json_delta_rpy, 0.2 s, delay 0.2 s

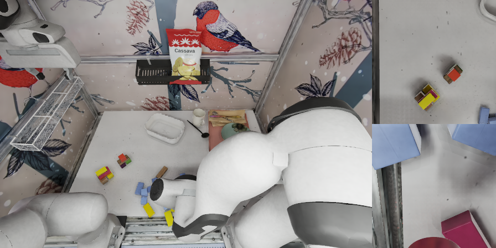R 84 -109 98, 5 -52 -85, 100 6 3, 29. L 339 353 578, -3 0 -100, -1 -100 0, 78. Camera -120 -58 881, 65 0 -76, -1 -100 0

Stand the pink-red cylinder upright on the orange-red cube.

{"right": {"position": {"x": 0.3, "y": 0.0, "z": -0.2}, "grip": 0.29}}
